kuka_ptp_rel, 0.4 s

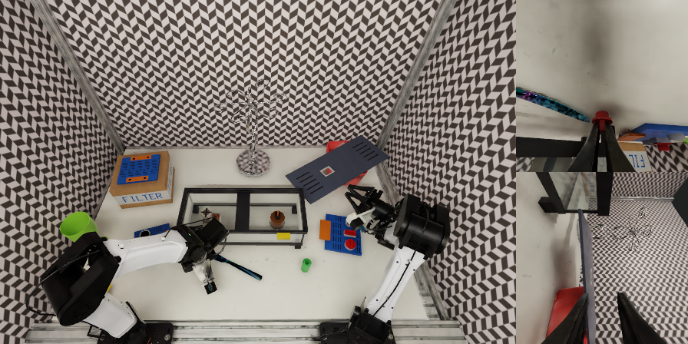R joints -30 126 47 85 -80 -85, 413 -350 123, 64 77 1, -2 1 100, 39. L joints -45 90 45 -37 -20 109, 226 161 26, 30 16 -94, -47 88 -1, 5. Camera -119 -37 889, 63 0 -78, 0 -100 -1

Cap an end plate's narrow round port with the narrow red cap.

R: GRIP(39.6)
L: PTP_REL {A1 -0.04, A2 -2.10, A3 1.85, A4 -4.19, A5 -0.02, A6 -0.19}
L: GRIP(0.0)
